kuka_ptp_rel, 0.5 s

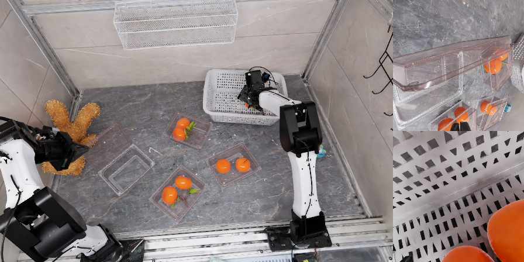R joints 8 135 101 -17 13 39, 593 -264 42, 63 -15 -76, -50 -83 -25, 70. L joints 37 83 73 -74 42 -10, 284 370 215, 46 -49 -74, 51 -54 67, 0. Camera -126 24 889, 55 -2 -83, -7 -100 -2

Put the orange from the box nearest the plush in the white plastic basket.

R: PTP_REL {A1 0.05, A2 -2.23, A3 7.89, A4 -11.78, A5 0.33, A6 -0.07}
R: GRIP(72.0)
